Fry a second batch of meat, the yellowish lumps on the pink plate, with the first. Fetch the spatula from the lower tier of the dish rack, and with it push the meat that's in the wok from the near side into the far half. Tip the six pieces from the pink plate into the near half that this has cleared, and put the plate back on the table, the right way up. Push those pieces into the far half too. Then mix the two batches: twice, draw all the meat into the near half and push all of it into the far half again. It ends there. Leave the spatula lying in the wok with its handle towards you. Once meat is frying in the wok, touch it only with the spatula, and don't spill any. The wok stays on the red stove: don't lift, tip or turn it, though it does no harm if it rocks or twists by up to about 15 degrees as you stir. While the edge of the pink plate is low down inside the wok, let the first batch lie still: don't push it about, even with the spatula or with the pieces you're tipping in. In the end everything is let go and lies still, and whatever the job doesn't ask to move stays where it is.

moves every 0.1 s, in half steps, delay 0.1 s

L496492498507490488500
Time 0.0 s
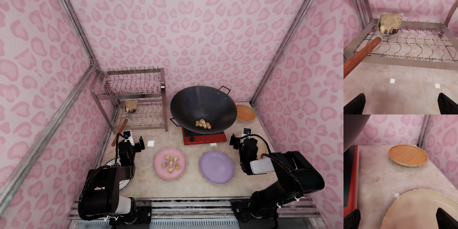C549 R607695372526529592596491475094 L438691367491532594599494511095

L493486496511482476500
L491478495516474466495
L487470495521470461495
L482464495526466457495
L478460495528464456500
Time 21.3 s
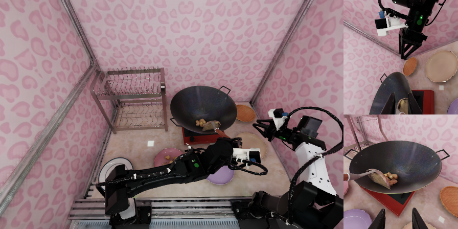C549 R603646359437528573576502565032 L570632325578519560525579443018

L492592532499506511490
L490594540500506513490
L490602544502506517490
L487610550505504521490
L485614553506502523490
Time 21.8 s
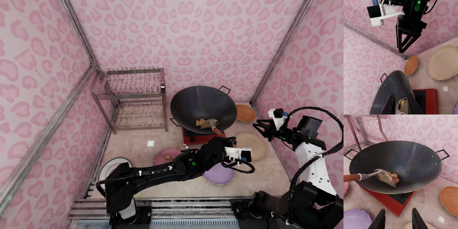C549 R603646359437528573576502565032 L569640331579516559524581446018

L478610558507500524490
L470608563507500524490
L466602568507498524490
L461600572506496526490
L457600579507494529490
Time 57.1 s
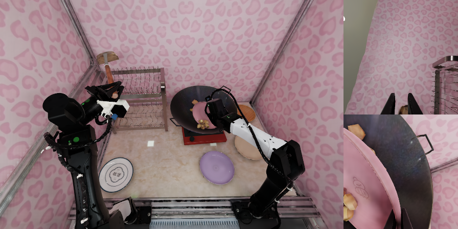C549 R567661394525553581581443512006 L457577351562487577516599504018

R499476477526504469495
R500478475526504469495
R499476472528504470495
R502476471526506469495
R500476470528508470495
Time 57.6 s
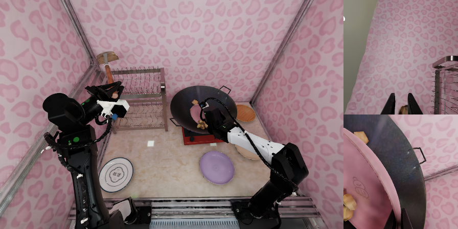C549 R561660390526538589570429509006 L457577351562487577516599504018

R501474469527508471495
R503472465529510472495
R504470463528510474495
R503466461529510475495
R503460461531512476495
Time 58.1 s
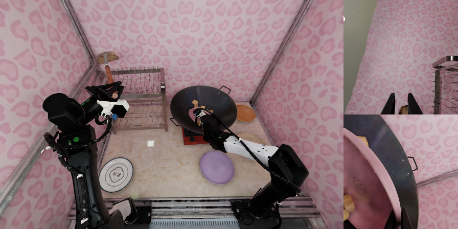C549 R556660386526523594557418504006 L457577351562487577516599504018

R507452463531512480495
R507444465530514487495
R513434471524514493495
R517432473518514496495
R521448477513514498495
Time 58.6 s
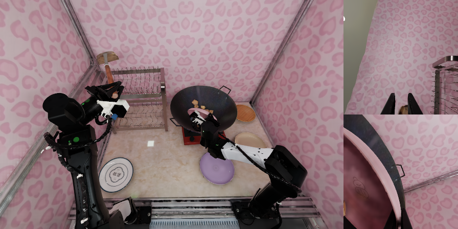C549 R552654382526508596547412494006 L457577351562487577516599504018

R522462480509512500495
R519476485508512502495
R517482486507510504495
R516486488507510504495
R514486487507510504495
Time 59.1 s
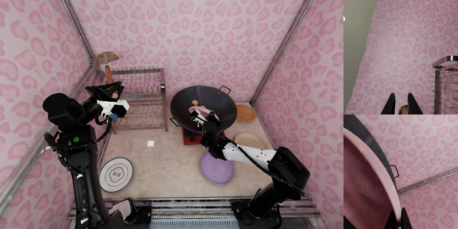C549 R553650380528504596545411490006 L457577351562487577516599504018

R513490489505508503495
R509494491503506504495
R507500495
R504506497
R500510500
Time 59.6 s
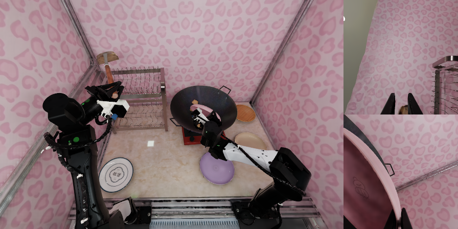C549 R555647379532501595547413485006 L457577351562487577516599504018

R498512499
R497510501
R497506501
R497504501
R497504501
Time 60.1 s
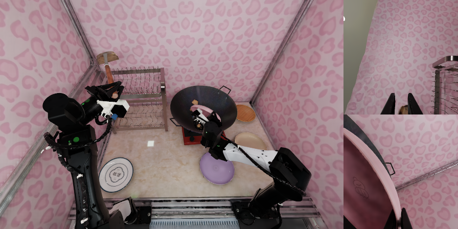C549 R555647379532502595547413485006 L457577351562487577516599504018

R497504501
R497504501
R497504501
R497504501
hold
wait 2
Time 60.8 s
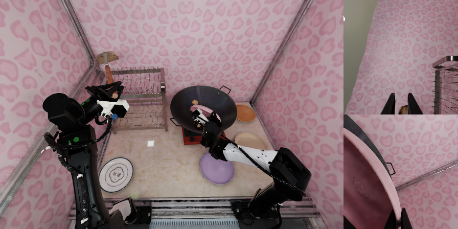C549 R555648379532502595547413486006 L457577351562487577516599504018

hold
hold
R497482501499500502495
R496464503499498506495
R495448502499498515495
R493428501502498526495
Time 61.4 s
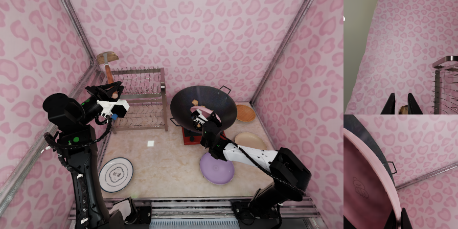C549 R555648379532504595546412489006 L457577351562487577516599504018

R495424497502498535495
R494434494499498536495
R496444491496498537495
R498452487493498537495
R501450482492496539495
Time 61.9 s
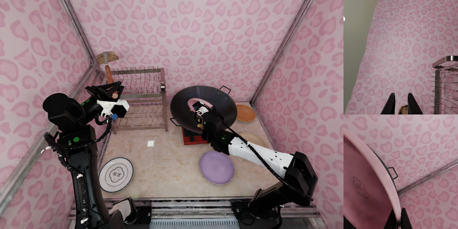C549 R553636379529510595562422489006 L457577351562487577516599504018

R504446480493498542495
R505442473494498545495
R505442471493498546495
R500448466490496547495
R499452463489496551495
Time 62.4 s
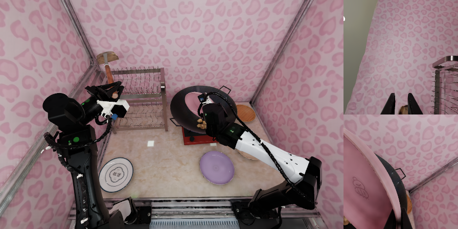C549 R552627375522521595580440495006 L457577351562487577516599504018

R494462460484496550495
R492472457481496551495
R485490456478496549495
R478510456473496549495
R469532456469496545495
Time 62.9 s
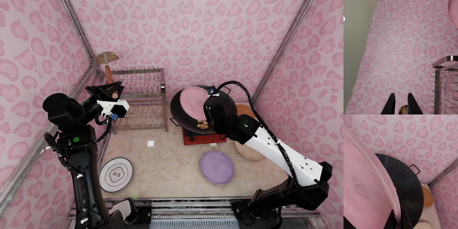C549 R549620368509535593595468503006 L457577351562487577516599504018

R462544457466496543495
R452560458462496541495
R448570458461498538495
R458556473471500528495
R459558471472500526495
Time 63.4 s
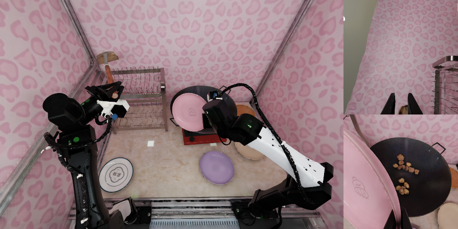C549 R542628359494553584599494511006 L457577351562487577516599504018

R460562469471502525495
R461562472472502521495
R459572466471502521495
R457578466469502520495
R459578466470502518495
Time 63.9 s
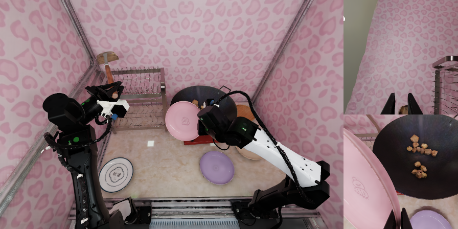C549 R535638352484565574599512511006 L457577351562487577516599504018

R458576464471504521495
R458576464471506521495
R459574466472506521495
R458572468473508524495
R456570472475510525495
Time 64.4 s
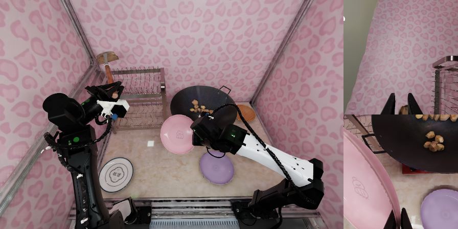C549 R529652344478576561597522507006 L457577351562487577516599504018

R458566473477512526495
R457564474477514526495
R457568474476516528495
R460564478479516527495
R460568478477518526495
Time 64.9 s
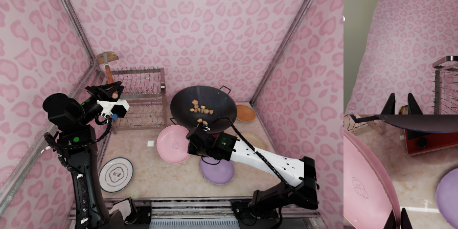C549 R523669336472583548593535494006 L457577351562487577516599504018

R457570479477518526495
R458564484480518525495
R459572483479520523495
R459578480476520523495
R462572482478520520495
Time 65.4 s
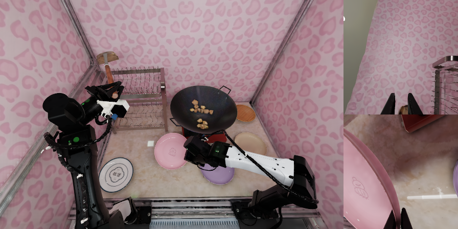C549 R518682330465586538586545477006 L457577351562487577516599504018

R465576481478520520495
R464576483480520521495
R469568486482518520495
R473570490484516516495
R475564496490512515495
